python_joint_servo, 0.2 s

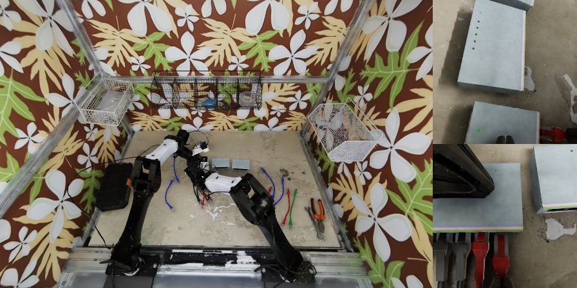R joints 48 131 91 -20 29 40, 406 43 23, 63 1 -77, 2 -100 0, 6. L joints -13 150 129 -58 47 56, 485 62 39, -8 -74 -67, -95 -15 27, 0. Camera -97 -48 886, 65 4 -76, 4 -100 -2
right.servo_j([0.841, 2.287, 1.589, -0.355, 0.510, 0.695])
right.gripper.move(0.006)
left.servo_j([-0.235, 2.622, 2.248, -1.004, 0.826, 0.980])
left.gripper.move(0.000)

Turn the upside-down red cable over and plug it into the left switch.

right.servo_j([0.840, 2.291, 1.597, -0.359, 0.510, 0.693])
right.gripper.move(0.000)
left.servo_j([-0.238, 2.644, 2.257, -1.020, 0.781, 0.973])
